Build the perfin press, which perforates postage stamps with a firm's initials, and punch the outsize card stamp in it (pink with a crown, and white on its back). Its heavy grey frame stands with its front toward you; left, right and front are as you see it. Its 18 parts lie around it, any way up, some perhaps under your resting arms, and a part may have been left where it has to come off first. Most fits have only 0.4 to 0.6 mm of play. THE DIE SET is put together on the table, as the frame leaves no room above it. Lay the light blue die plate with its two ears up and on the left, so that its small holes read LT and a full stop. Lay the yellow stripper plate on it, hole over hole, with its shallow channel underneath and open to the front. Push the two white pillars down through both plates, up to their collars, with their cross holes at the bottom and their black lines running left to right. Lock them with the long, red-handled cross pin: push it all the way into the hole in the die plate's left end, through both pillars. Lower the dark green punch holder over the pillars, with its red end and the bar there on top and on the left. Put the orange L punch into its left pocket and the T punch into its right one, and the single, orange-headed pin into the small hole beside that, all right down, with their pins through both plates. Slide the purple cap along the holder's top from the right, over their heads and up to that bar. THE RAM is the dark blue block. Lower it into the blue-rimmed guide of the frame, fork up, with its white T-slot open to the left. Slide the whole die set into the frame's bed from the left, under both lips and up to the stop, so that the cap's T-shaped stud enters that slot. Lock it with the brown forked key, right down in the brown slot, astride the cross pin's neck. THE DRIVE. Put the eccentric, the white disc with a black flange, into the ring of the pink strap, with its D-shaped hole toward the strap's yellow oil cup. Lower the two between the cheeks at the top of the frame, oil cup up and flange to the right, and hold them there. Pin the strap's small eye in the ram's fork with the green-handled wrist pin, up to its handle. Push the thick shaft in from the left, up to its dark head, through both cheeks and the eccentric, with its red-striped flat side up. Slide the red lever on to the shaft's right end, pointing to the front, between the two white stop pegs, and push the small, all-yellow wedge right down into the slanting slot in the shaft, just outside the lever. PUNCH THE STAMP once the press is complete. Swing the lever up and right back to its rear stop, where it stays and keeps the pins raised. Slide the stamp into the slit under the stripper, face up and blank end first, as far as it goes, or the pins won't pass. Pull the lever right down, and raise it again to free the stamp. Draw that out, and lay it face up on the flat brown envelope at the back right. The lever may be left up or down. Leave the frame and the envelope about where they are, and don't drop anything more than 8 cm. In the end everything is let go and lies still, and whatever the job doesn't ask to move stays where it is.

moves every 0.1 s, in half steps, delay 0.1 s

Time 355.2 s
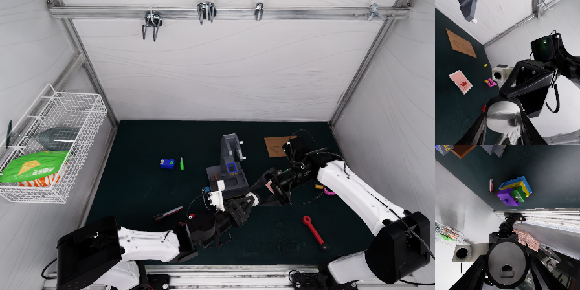C550 R530669334421559484554553435051 L527667332577502564535415461043

L500500500500500500515
L500500500500500500512
hold
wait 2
L488500492
L478502484
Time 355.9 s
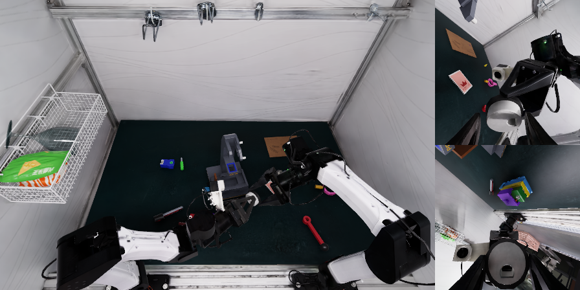C550 R530669334421559484554554435051 L527667332577502564535415461057

L472502477
L482504485
L485508488
L486512491498496506500
L485514488498496506500
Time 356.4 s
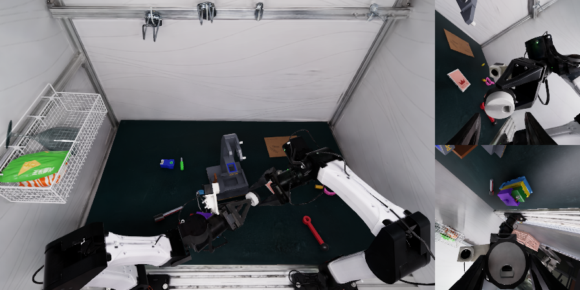C550 R530669334421559484554554435051 L523665328578500563532414460057

L484512490498496506500
L484512492498496506500
L483514494498496506500
L487514495498496506500
L492514499498496506500
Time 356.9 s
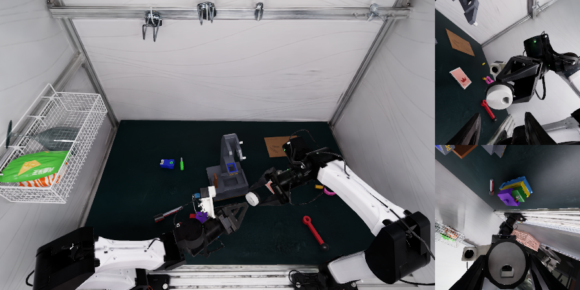C550 R530669334421559484554554435051 L520665326578500563532414460057

L496514501498496506500
L497514501
L497512501
L497510501
L497508501
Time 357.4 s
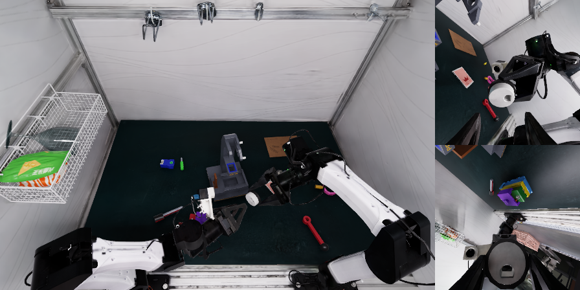C550 R530669334421559484554554435051 L519666326577502564534415461057

L499504502
hold
hold
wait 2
R510506508496504492490
R518512515495510483490
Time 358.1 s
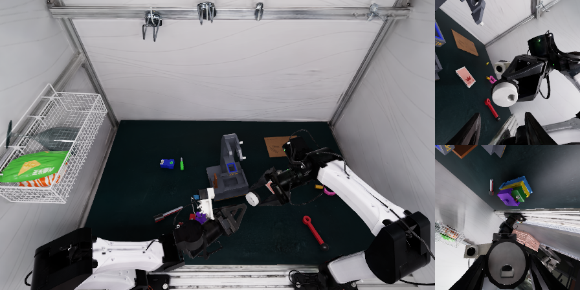C550 R530669334421559484554553435051 L519667326577502564535415461057

R524518521494514475490
R530520530494518468490
R537526540492524463490
R544534549489528458490
R553540555489532454490
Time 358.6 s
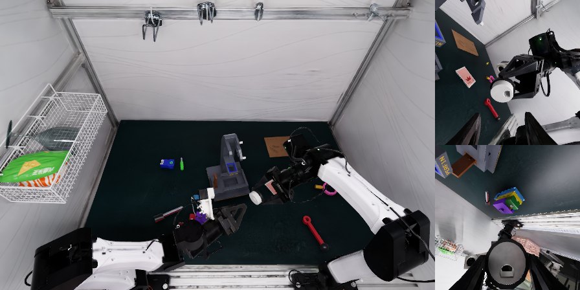C550 R534671337429569487556544429051 L519667326577502564535415461057

R559542555489534452490
R564542554490534450490
R569542552488534449490
R571542550488534449490
R576544550490534450490
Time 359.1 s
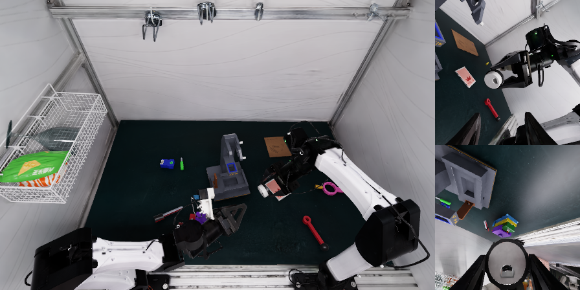C550 R545678347450586495550524417051 L519667326577502564535415461057

R580542545491536448490
R583538546491536448490
R586536545493536449490
R590536544493534449490
R594536539493534447490
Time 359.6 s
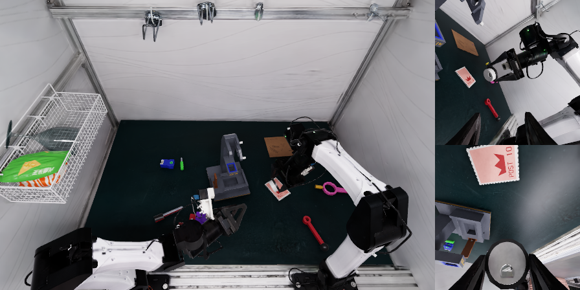C550 R557685355474596498538508408051 L519667326577503564535415461057

R597534538494534445490
R599530537496534446490
R602528536496534444490
R605526534496534444490
R607524533497532442490
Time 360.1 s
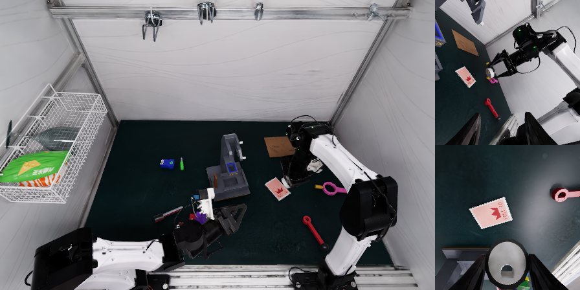C550 R572690362501600498521498402051 L519667326577503564536415461057

R610522532499532442490
R613520529500530441490
R615518528500530439490
R615518528501528437490
R615518528503526437490
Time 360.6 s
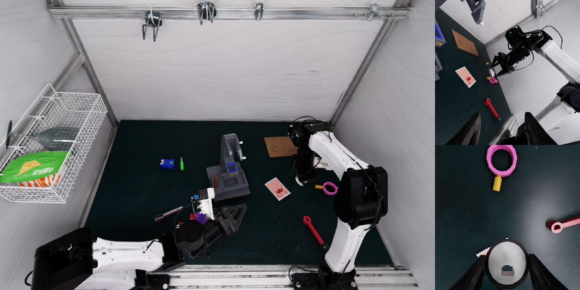C550 R589696368529596494502493400051 L519667326577503564535415461057

R614518525505524438490
R612520524506522441490
R605522522506518445490
R588520516504514453490
R575524505501510460490
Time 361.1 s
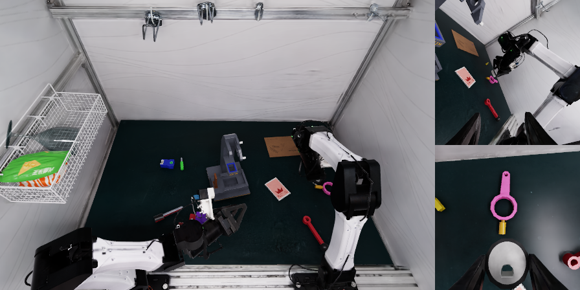C550 R605700371552585491488497401051 L519667326577502564535415461057

R562526498499508466490
R555526494498506470490
R550524496499506472490
R544520496498504474490
R539518497498504476490
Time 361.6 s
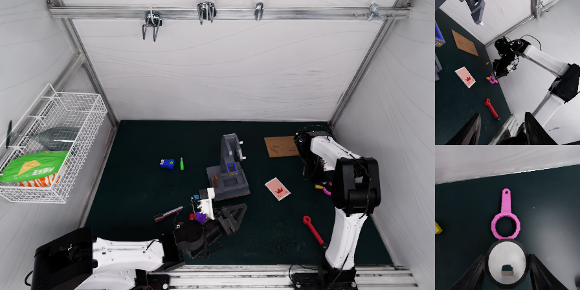C550 R612704371560580490485499401051 L519667326577502564535415461057

R537516496497504478490
R535516495497504478490
R536516494497504478490
R534514493496504480490
R530512493496502482490
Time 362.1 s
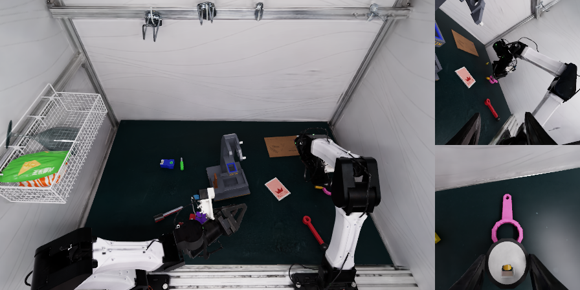C550 R615707371563577490484501401051 L519667326577502564535415461057

R525508494495502483490
R522506493495502483490
R522504493495502485490
R520504492495502485490
R520504492495502485490
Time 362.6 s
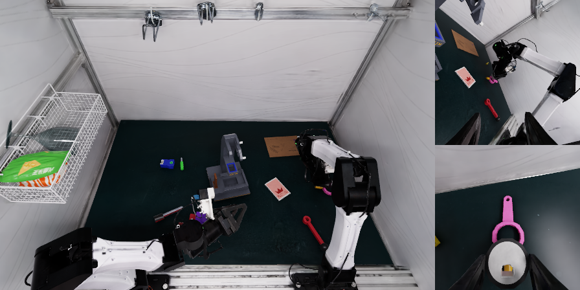C550 R616707371564576490483502401051 L519667326577502564535415461057

R518504491494502487490
R513502494495500490490
R508498496498500493490
R503496497
hold
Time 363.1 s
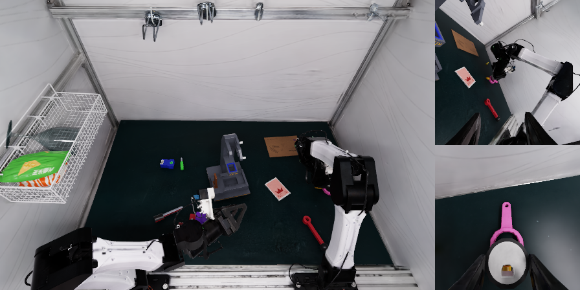C550 R618708370569572488483500401051 L519667326577502564535415461057

hold
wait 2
R509502499
R518504498
R520504498
R518506502
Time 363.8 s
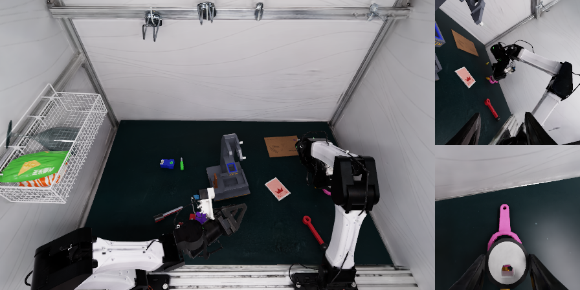C550 R620709369569571486481499402051 L519667326577502564535415461057

R513506507
R511508510
R511506512
R509508512
R506510508
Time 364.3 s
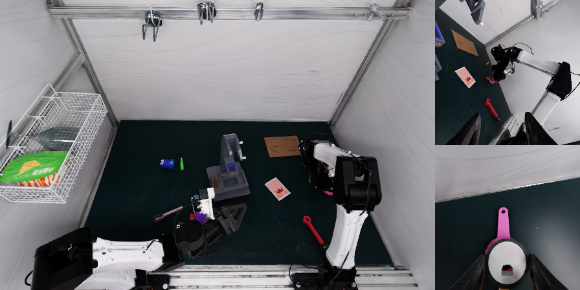C550 R622711369569572487481500402051 L519667326577502564535415461057

R502508507
R502506507
R501502509
R502502507
R502502507
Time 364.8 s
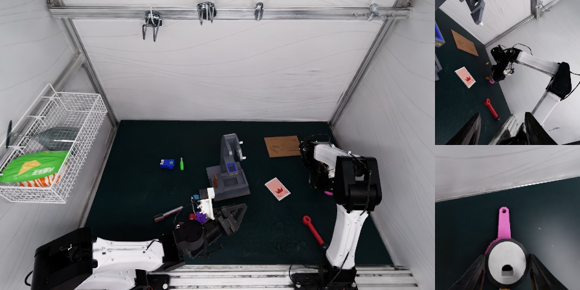C550 R622712369569572487482500402051 L519667326577502564535415461057

R502502507
R502502505
R501500503
R501500503
hold
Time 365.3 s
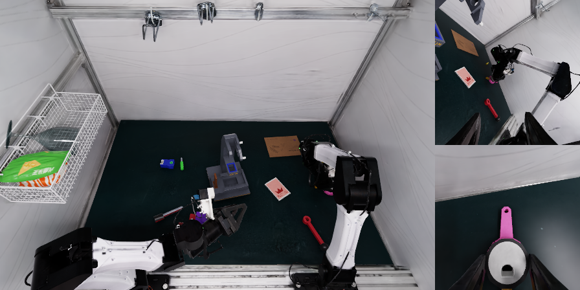C550 R622712370569572489483501402051 L519667326577502564535415461057

hold
R500502500
R502504501
R500504500
R500504500
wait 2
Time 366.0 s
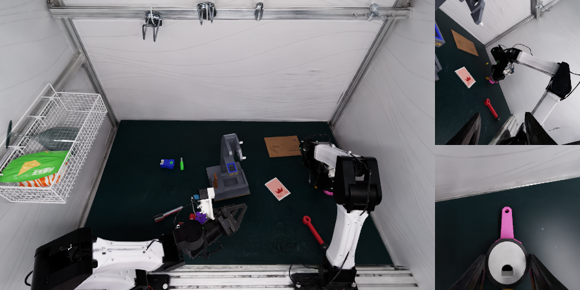C550 R622712370569572489483501401051 L519667326577502564535415461057

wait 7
R498502499500500500507
hold
hold
R497502501
R499504502
R499506502
R500506500
R500506500
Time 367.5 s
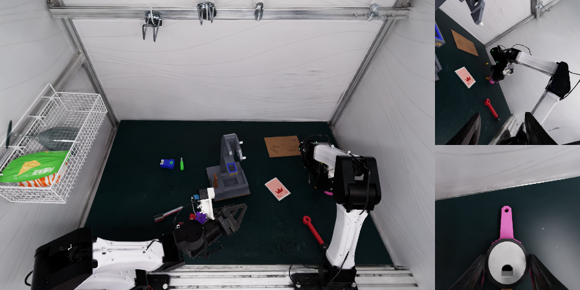C550 R622713370569572488483500401051 L519667326577502564535415461057

R500508500
R499508502
R497508501
R499504502
hold
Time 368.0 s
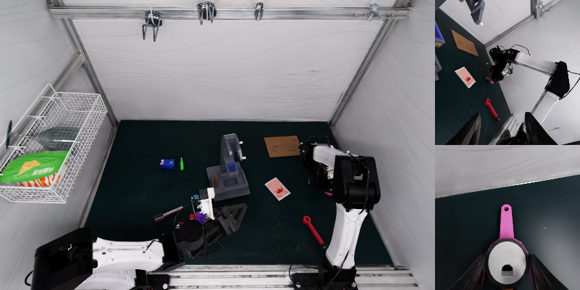C550 R622715369569572488483500401051 L519667326577502564535415461057

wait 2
R498506499
R498512499
R500512500
R499508502
hold
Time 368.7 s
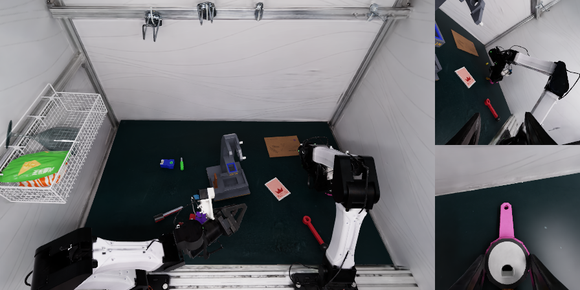C550 R622716369569572488483500401051 L519667326577502564535415461057

hold
hold
R499502502501500503514 L487510489502504511500
R499502502501500503514 L475518481507504523500
R477480498497500501510 L463526472510506533500
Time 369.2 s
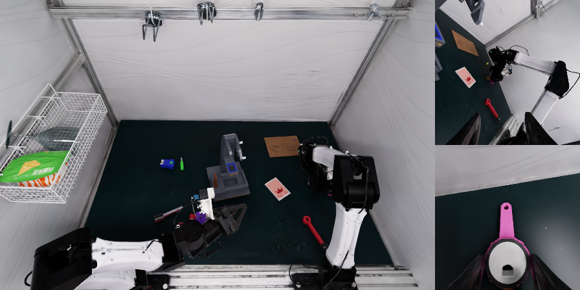C550 R622716370569571488483500401059 L519666326577502564536416460057

R455458495495500502500 L460542469509508541500
R455456495493500502500 L469560474505506540500
R447450482490492509500 L471568481505504546500
R445448457484488516500 L469568487506504549500
R446446447483486519500 L467558493509502546500
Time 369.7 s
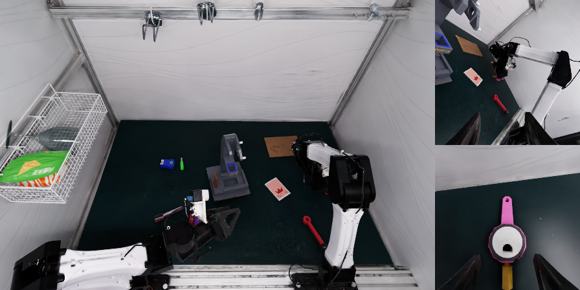C550 R615712369569571488486496401064 L513666322577510563548426453057

R449440451486482521500 L465552498513502549500
R458446456486480521500 L465552503515502554500
R464456458485478520500 L463550510516500558500
R463460460483476519500 L463538515516502558500
R458454456481468523500 L464534519516502558500
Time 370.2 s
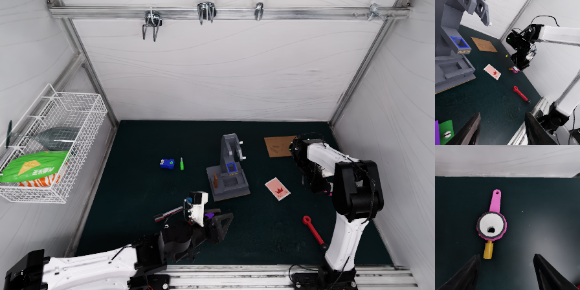C550 R609704363564576490498489401064 L507672323572525564566446447057

R453446452480460527500 L464536519515502560500
R453442447481456529500 L462536518512504562500
R452442449481452529500 L462534518512506563500
R454450450481450529500 L460534522510506563500
R453456452481450529500 L461534520507506564500
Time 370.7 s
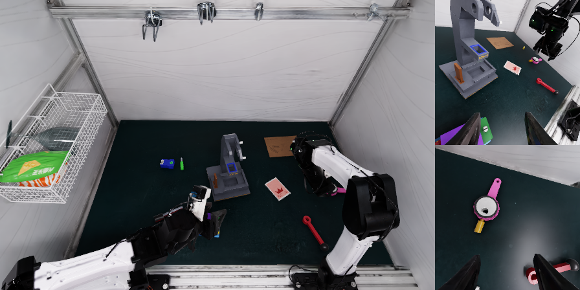C550 R602695357556583498521483404064 L502674328563539567578472444057

R456462455484448528500 L459534522505508563500
R456462455486448527500 L459530522504508563500
R458464458487446525500 L455528525502510562505
R457466460489444526500 L456526523499512563505
R458468462491444525500 L456524523497512563500
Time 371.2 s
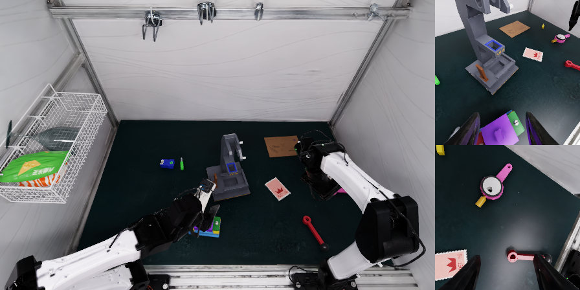C550 R596688350542590507553481417064 L495677335546557568581506441061

R458470462492444523500 L457522521495514562500
R458470464495442521500 L454522522492514561500
R459472467497442522500 L452520523489516562500
R459474467499442521500 L451520525487516561500
R460474469502440520500 L452518523483518560500
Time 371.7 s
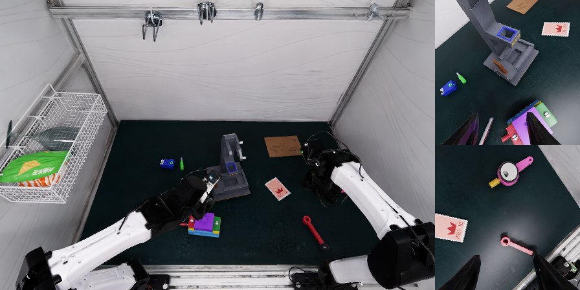C550 R591683344530594516578486439064 L488677343528571565570531436061

R459476471502440518500 L449520525482520557500
R459476473504442518500 L449520525478520556500
R460478475507442517500 L448520526475522555500
R460480475507442515500 L450520527473524554500
R459482479510442514500 L449520531469524553500
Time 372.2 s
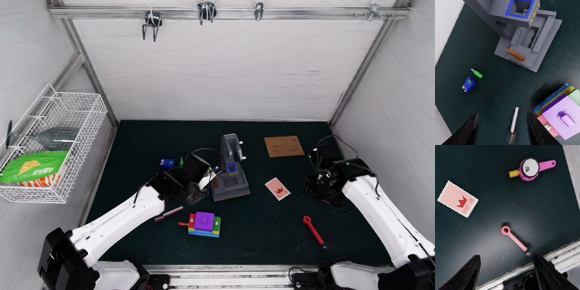C550 R587679339519595523592491463064 L482678352511581557554544428061

R457484483512442515500 L447522530465526551500
R457494485512442513500 L446526534462526548505
R457500489512444513500 L442528533459528545505
R463498498512458513500 L439534534456528542500
R471492505511472512500 L441536536454530541500
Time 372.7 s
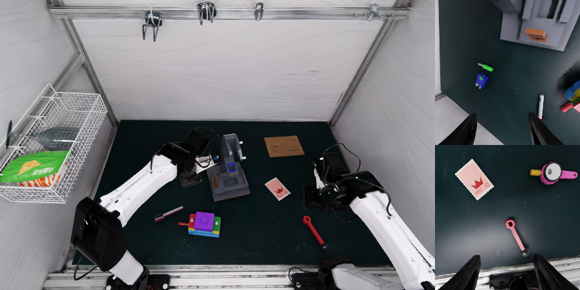C550 R583680334507596529600495494064 L473681367492591542530542414066

R475488510511482510500 L441540535451530536500
R480488510511488510500 L442544533451530532500
R480488508509492510500 L450538514457524525500
R481488506509492510500 L453540513459522520500
R483488505507494509500 L456542516461520516500
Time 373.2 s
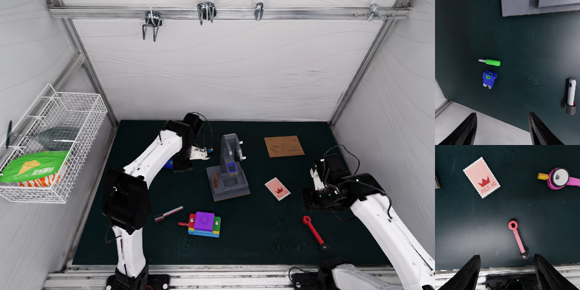C550 R582680334504595530600496499064 L464686380481595527513529405066

R488492504506496506500 L455548527461520514500
R492496504 L452558530464518513500
R497498503 L453562524464516513500
L460560522465516509500
L470546508470512507500
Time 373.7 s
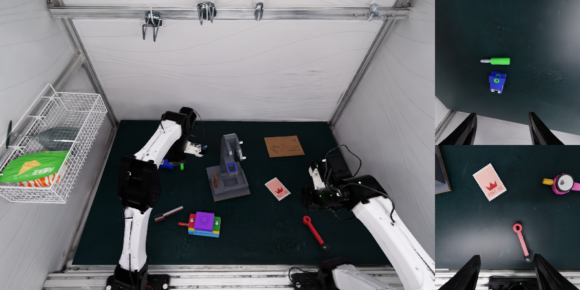C550 R580679335500594534600500501064 L457695393477596517501518402066

L475544500473512505500
L480540491475510504500
L483538494477508505500
L484540492478506503500
L483536488478504503500
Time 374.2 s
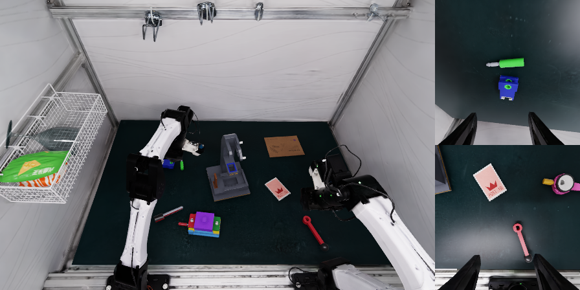C550 R580679335500594534600500502064 L453702401476596514494512401066

L483532481478504503500
L486528478480502502500
L489526477480502502500
L488528479480502502500
L490530482480502502500
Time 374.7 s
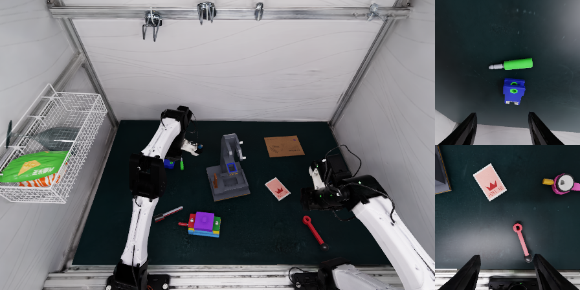C550 R580679335500594534600500501064 L452704403475596513491511401066

L489528477480500502500
L490522469480500502500
L490518467480498502500
L493516466480498502500
L492516468483498500500
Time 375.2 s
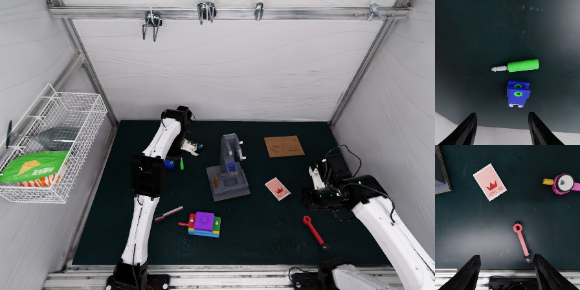C550 R580679335500594534600500502064 L452705405475596512490510401066

L493518466483498500500
L492518468483498500500
L494510475487498502500
L496506486493498502500
L500504494
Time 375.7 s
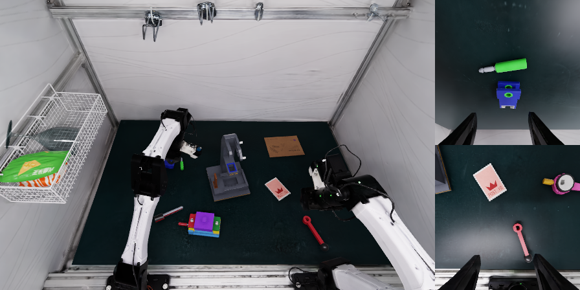C550 R580679335500594534600500502064 L450707401474597504491502400066

hold
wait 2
L501516503503500499500
L501532504503502499500
L501530504
L502512513510504497500
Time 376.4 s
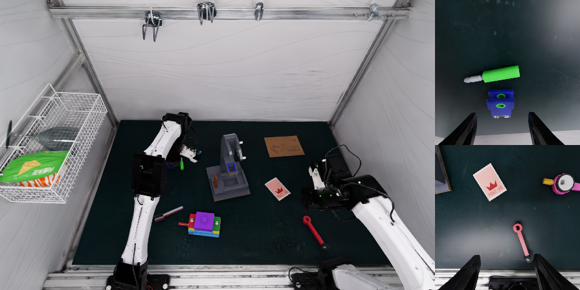C550 R580679335500594534600500502064 L450714398473596500491497400066

L500502517512502496500
L499498515511502498500
L498486516512504496500
L498480518514504496500
L497480516511504498500
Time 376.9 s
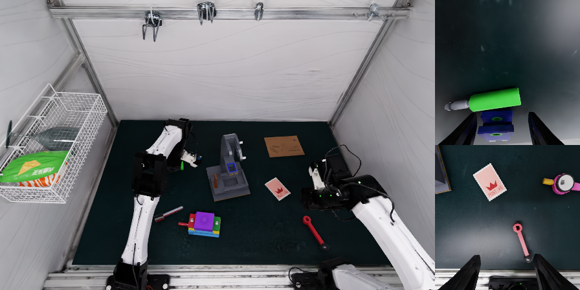C550 R580679335500594534600500502064 L450720398474596499491497400066

L495480515511502498500
L493486514510502497500
L493486513509502499500
L493486513507502498500
L494486511507502498500
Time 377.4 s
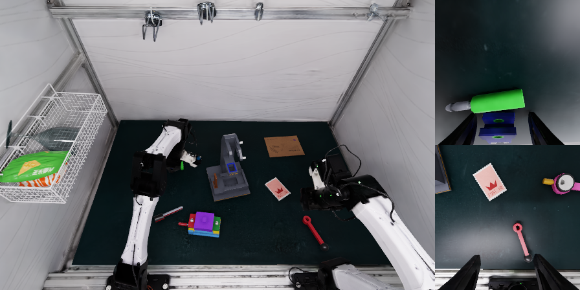C550 R580679335500594533600500502064 L450720399474597501491499400066

L495486509507502498500
L497486508507504498500
L499486508507504498500
L499486508
L500486506
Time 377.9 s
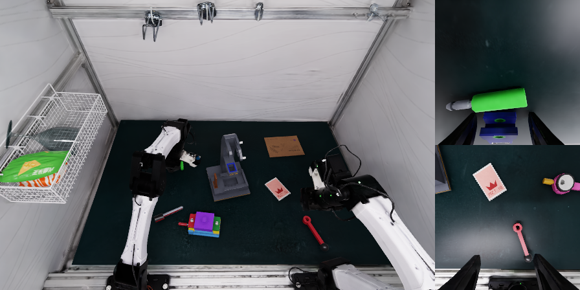C550 R580679335500594533600500502064 L449720399474597503490500400066

L500486506
L501486504
L501488503
L501490503
L502494501
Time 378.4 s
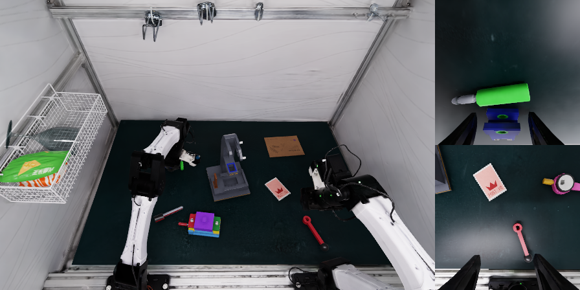C550 R580679335500594534600500502064 L449719400475597505489502401066

hold
hold
hold
L501500498497500501460
L501502498497500501460
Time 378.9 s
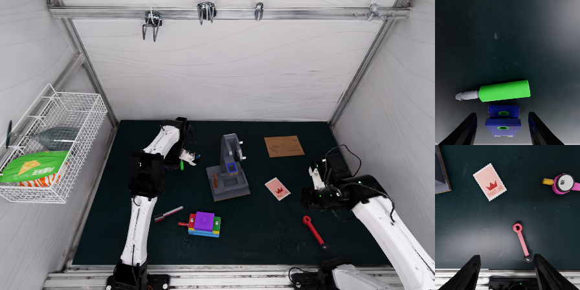C550 R580679335500594534600500502064 L449719400475597505489502401047

L501500498497500501477
L500502500498500499488
L502502501500500500487
L502506501500500500487
L500506500
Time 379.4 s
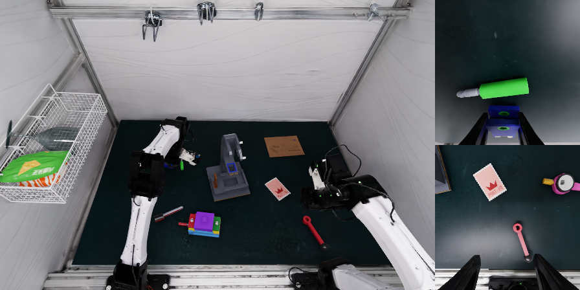C550 R580679335500594534600500502064 L449718400475597505489502401038

L500506500
L500484500
L501462498
L500464500
L499478496
L497496490
L497500490
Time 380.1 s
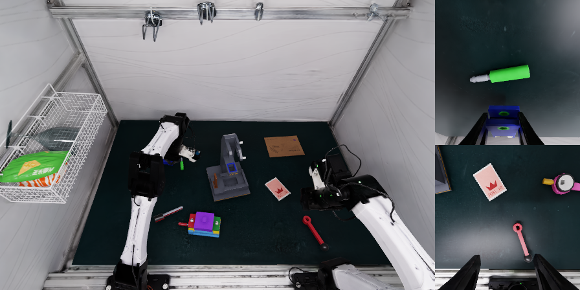C550 R580679335500594534600500502064 L449713401475597506489504401038

L498500495
L499500496
hold
hold
hold
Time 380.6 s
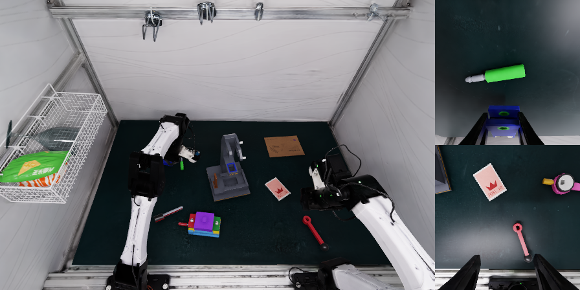C550 R580679335500594534600500502064 L449713400475597505489502401038

R481492523513494500500 L508492496500496494490
R465482547523486500500 L519484494501492485490
R459480556528484499500 L521480495502490484490
R450484565534484501500 L527470497505488480490
R441488571539482503500 L530460498508486477490
R445492561535484504500 L528456499508486477490
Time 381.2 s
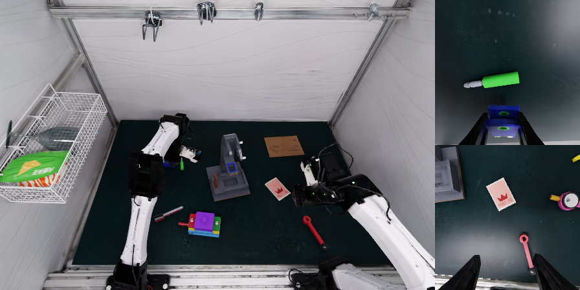C550 R572677341495590543599500511064 L452713398481598502493501400038

R440504555535484504500 L537438498512484470490
R433508553535482504500 L544428496515482463490
R441508543530484504500 L539434499516484467490
R434506543532484507500 L544432496517484464490
R427504540535482508500 L548436496516484459490
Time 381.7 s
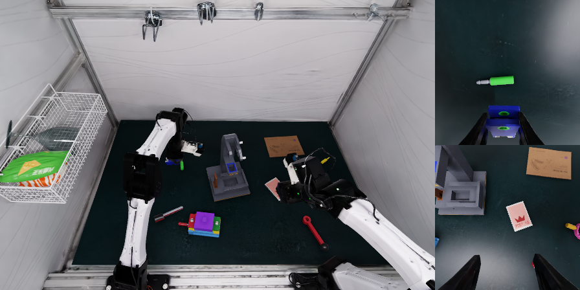C550 R559678349484580558597501525064 L459703397498600507502507400038

R438504533532484507500 L541450497513486464490
R432508525531484509500 L549440498516486461490
R427506521532484511500 L556434496517486457490
R438506514526486509500 L548444496513488462490
R433510509528484512500 L554432496516488459490
